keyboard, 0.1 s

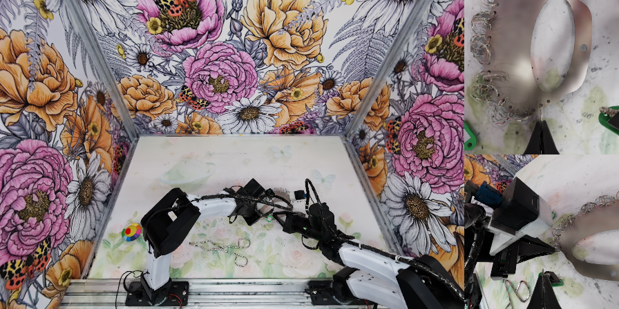R 165 794 376, -72 42 55, 66 66 36, 1. L 94 859 414, 39 89 23, 51 0 -86, 2. Camera 886, 0 76 65, 100 0 0

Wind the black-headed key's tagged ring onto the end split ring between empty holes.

R> d1 r4 w1 i1 l1 x1 L> d1 r6 i1 l3 x2
